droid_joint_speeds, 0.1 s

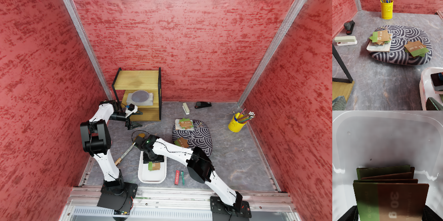R joints 69 138 122 -73 1 57, 172 133 48, 2 0 -100, 21 -98 0, 66. L joints 17 108 86 -76 69 99, 362 249 205, 22 -91 -36, -97 -23 -1, 87. Camera -118 13 883, 64 10 -76, 14 -99 -1

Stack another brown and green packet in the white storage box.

[0.01, 0.07, 0.04, 0.00, 0.02, -0.02, 0.36, 0.00, 0.00, 0.00, 0.00, 0.00, 0.00, 0.00]
